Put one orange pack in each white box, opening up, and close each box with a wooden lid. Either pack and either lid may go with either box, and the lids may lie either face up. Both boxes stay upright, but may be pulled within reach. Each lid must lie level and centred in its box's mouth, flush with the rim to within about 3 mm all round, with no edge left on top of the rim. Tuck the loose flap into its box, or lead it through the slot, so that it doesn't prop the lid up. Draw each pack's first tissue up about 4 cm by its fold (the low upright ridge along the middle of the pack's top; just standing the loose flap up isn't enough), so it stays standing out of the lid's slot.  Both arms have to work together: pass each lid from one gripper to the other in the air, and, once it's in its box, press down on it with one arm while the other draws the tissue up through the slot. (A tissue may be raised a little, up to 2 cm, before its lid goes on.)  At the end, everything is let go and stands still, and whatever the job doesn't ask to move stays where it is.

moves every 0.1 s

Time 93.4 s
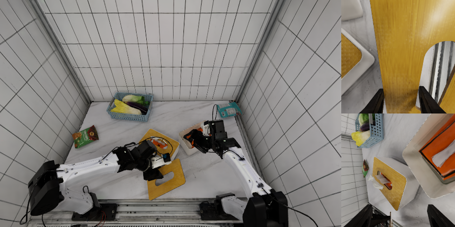C549 R528675360436561547564576488077 L491693322560580507518495402044

R464454486556467516493 L522415508505502442490
R465453484557467515500 L520414509506502444490
R467454481556469514500 L517418509508503449490
R469454479556470513500 L512421508509504452490
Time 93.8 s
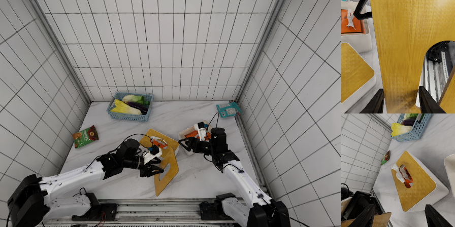C549 R518669355416532545550578537072 L494681324588547510519486403044

R472454476555472511500 L507427511512505457490
R474454475555474510500 L501432513515506460490
R475458473555475510500 L494440517519508464490
R477463471554476509500 L489450518522510469490
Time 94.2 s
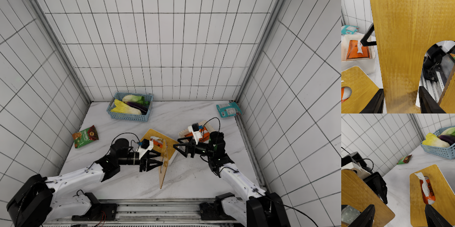C549 R509661349405508530529558576072 L494672331598519512515485402044

R479465469554477509500 L488457516523511474490
R481464467554477509500 L488459510524511477490
R486468470547481508500 L493460501522510482490
R491473473539486507500 L495464494518507487490
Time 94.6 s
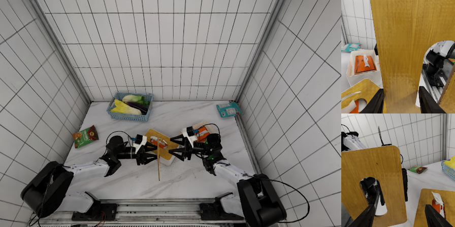C549 R502654342401495509508526596072 L491668337600502507507494400044

R497477480528492506500 L497468492515505491490
R500482486520495505500 L497474494511503493490
R502487491513498504500 L497478495509502494490
R502490493510499503500 L497479496509502494490
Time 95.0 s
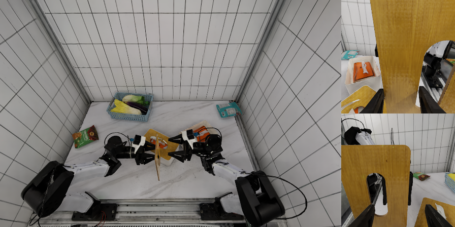C549 R501651339400491503502512599072 L491665335600498504504499400044

R502490494508499502500 L498481497508501495490
R502492495507499502500 L498486499506500497490
R502492495506500502500 L499492500503500498490
R502493496505500502500 L500497502
